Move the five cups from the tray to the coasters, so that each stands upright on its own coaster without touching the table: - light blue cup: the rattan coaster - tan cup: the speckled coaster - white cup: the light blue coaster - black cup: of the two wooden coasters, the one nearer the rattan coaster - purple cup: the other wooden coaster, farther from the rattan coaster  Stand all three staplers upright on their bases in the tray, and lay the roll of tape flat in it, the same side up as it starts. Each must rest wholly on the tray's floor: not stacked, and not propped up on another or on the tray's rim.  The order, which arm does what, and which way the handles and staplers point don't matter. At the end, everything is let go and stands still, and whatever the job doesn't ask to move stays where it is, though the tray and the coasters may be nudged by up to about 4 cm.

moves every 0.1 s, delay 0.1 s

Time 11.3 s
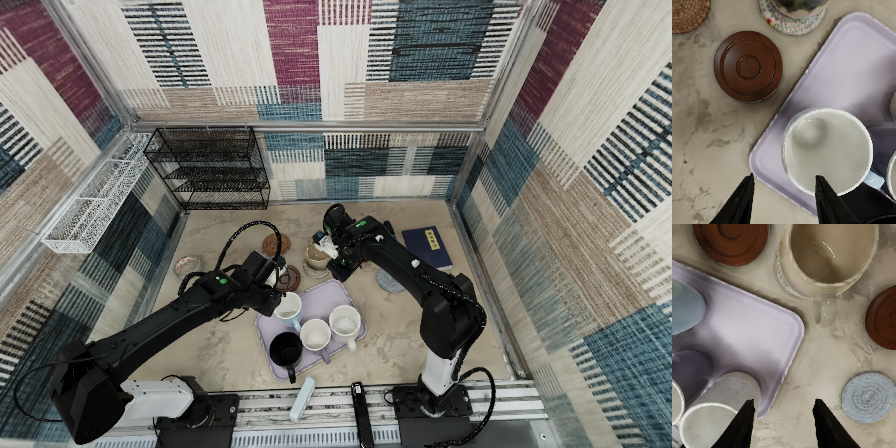C551 R500688356481597516564500577043 L452693338518592535588501452044

R499498501
R499498501
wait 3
L503511505
L506523509
L508531513
L509531515
L508519515503501498500
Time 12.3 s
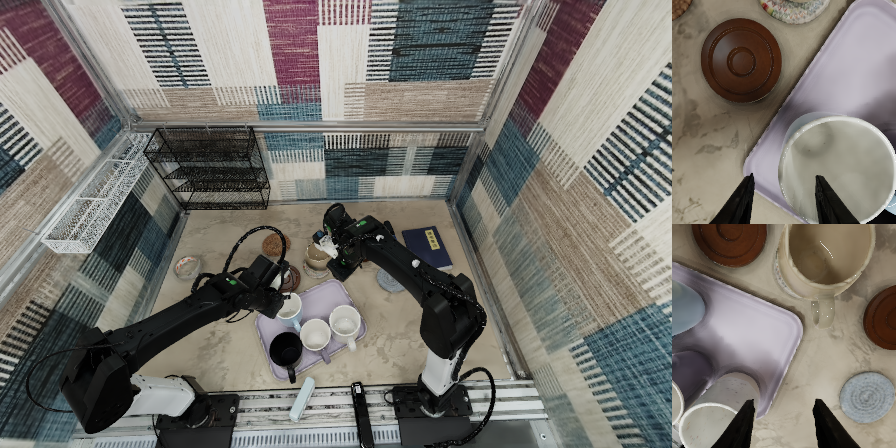C551 R501688356481597517564499577043 L453702339516593532588502452044

L507510513503501497500
L505502510503501497500
L504500508502501498500
L502500505
L500501503
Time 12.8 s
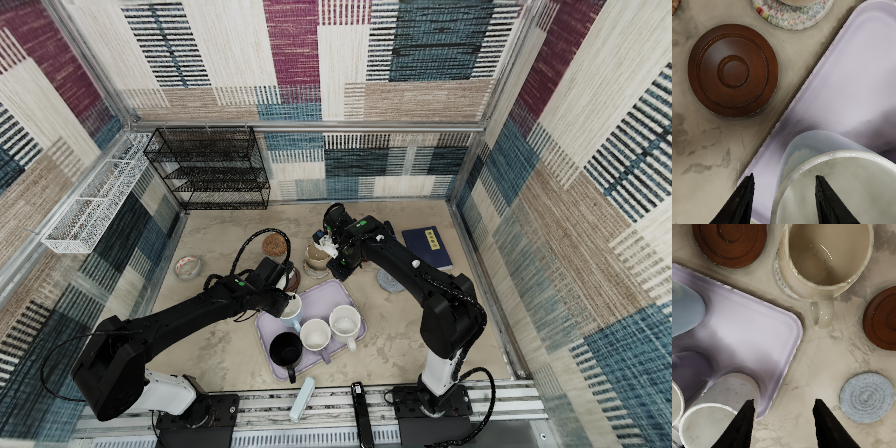C551 R500688356481597517564499577043 L455706342517592534588502452044

hold
hold
hold
hold
hold
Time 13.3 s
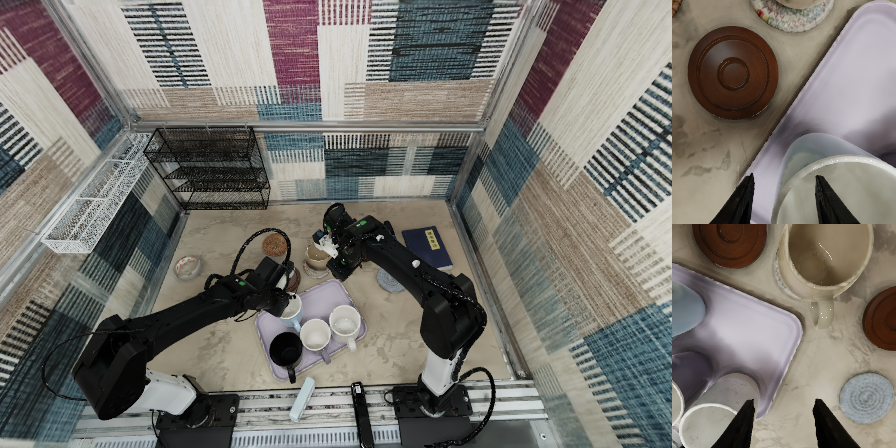C551 R500688356481597517564499577043 L455707343517592535588502452044

hold
hold
hold
hold
L501500500500500500460
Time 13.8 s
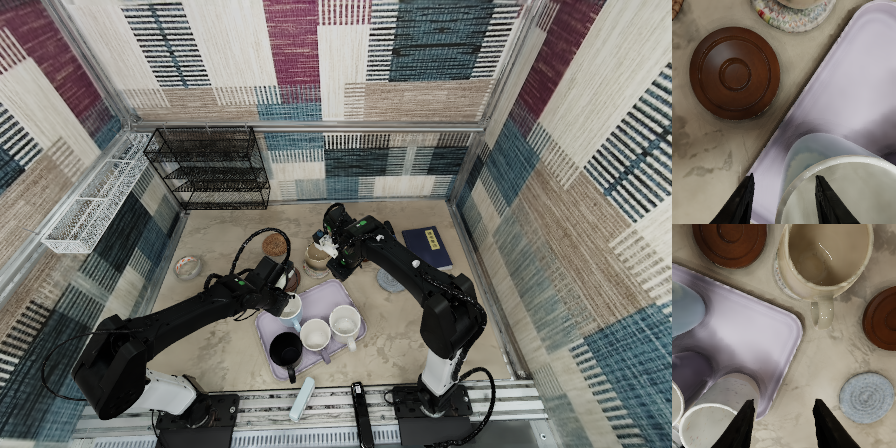C551 R500688356481597517564499577043 L455707343517592535587502452044

L500500500500500500460
L500499500500500500478
L501499499500500500492
L501499500500500500492
L500499500500500500492
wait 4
L503486504502500498492
L506472509505500495492
L502460517505498496492
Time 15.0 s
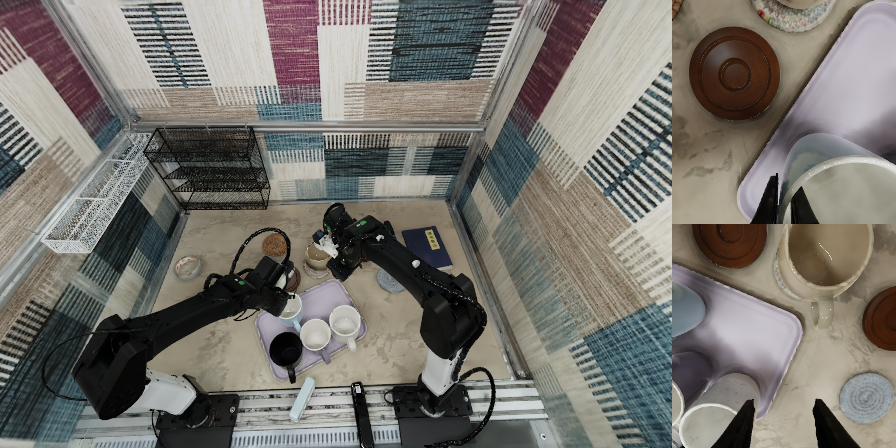C551 R500688356481597517564499577043 L455707343517592534587502452008

L499449527506497495492
L491447548506491495492
L483456561505485496492
L476473571502479498492
L471485573500474499492
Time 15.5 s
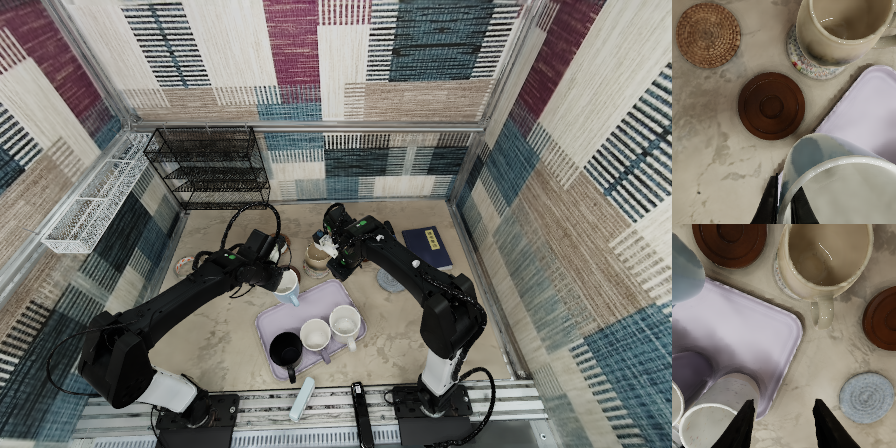C551 R500688356481597517564499577043 L452693355516591539591501460008

L470490573500470499492
L468489574501467499492
L467490574502466499492
L466491572502467500492
L470495571504472499492
